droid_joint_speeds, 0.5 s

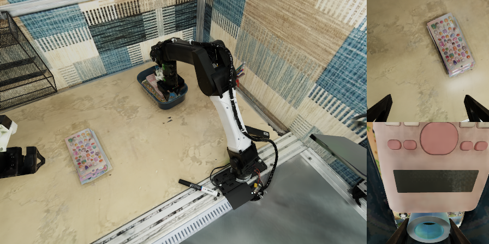R joints 8 128 107 -68 0 -1, 431 -247 42, -1 0 -100, 14 -99 0, 50. L joints 1 69 70 -68 9 19, 267 279 204, 38 -15 -91, -35 -94 1, 94. Camera -136 7 701, 51 -28 -81, -49 -87 0

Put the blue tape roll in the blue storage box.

[0.00, 0.00, 0.00, 0.00, 0.00, 0.02, 0.30, 0.00, 0.00, 0.00, 0.00, 0.00, 0.00, 0.00]
